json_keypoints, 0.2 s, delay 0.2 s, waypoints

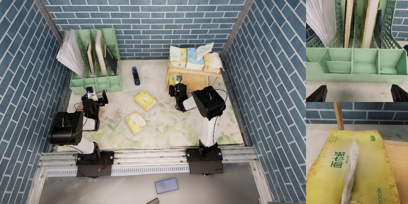R 461 -192 51, 91 0 -41, 0 -100 2, 67. L 368 324 118, 97 10 -21, 11 -99 2, 93. Camera -197 8 966, 50 -3 -86, -4 -100 2
{"right": {"points": [351.8, -191.5, 99.4, 461.3, -148.5, 49.9, 461.6, -235.3, 51.4]}, "left": {"points": [251.5, 311.3, 142.7, 374.4, 267.7, 118.7, 362.1, 379.8, 116.8]}}

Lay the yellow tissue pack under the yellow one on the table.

{"right": {"points": [349.7, -190.4, 110.6, 462.1, -150.2, 68.8, 462.4, -230.3, 69.2]}, "left": {"points": [251.5, 311.4, 142.8, 374.4, 267.7, 118.8, 362.1, 379.8, 117.0]}}
